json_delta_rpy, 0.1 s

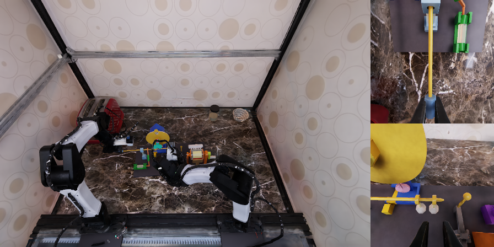R 306 7 93, 86 6 -51, 7 -100 1, 18. L 327 288 108, 1 -25 -97, -100 -7 0, 12. Camera -127 -56 885, 64 -1 -77, -1 -100 0

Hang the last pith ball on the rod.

{"right": {"position": {"x": -0.5, "y": -0.3, "z": 3.1}, "rotation": {"roll": 0.0, "pitch": -2.5, "yaw": 0.0}}, "left": {"grip": 0.00}}
